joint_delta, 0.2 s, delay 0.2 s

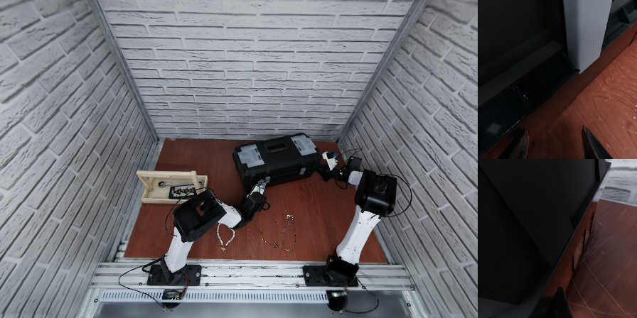R joints -22 128 78 -2 -62 -37, 499 -357 56, 61 70 -38, 68 -70 -19, 0. L joints -53 117 51 35 -29 -5, 352 -36 46, 83 -32 -45, -43 -89 -16, 51. Camera -119 65 891, 63 -1 -78, 0 -100 1

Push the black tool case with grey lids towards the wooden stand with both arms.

R544432369665553587500 L595470467557581558499
